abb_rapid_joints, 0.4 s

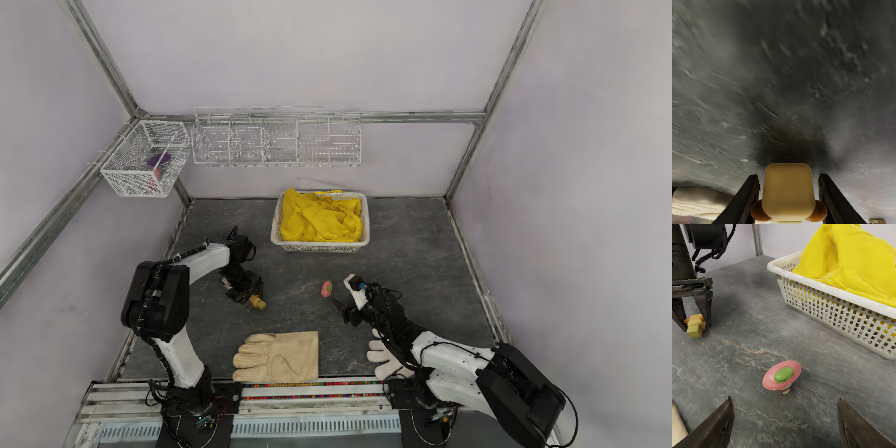R joints 40 63 11 32 -3 0, 246 -86 108, 69 64 -33, 68 -74 -2, 72. L joints -11 106 66 -58 16 -69, 268 204 17, -21 -25 -94, 85 -52 -5, 43. Camera -111 -43 879, 63 -3 -77, -3 -100 1
T_ROB_R: MoveAbsJ [39.8,63.2,11.4,32.4,-2.8,-0.1], vmax, fine, tool0;
T_ROB_R: g_MoveTo 71.9;
T_ROB_L: MoveAbsJ [-11.0,105.8,65.8,-58.5,16.1,-69.0], vmax, fine, tool0;
T_ROB_L: g_MoveTo 43.3;

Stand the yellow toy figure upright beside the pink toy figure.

T_ROB_R: g_MoveTo 72.1;
T_ROB_L: MoveAbsJ [-20.9,91.4,65.4,-50.8,4.9,-62.6], vmax, fine, tool0;
T_ROB_L: g_MoveTo 0.0;
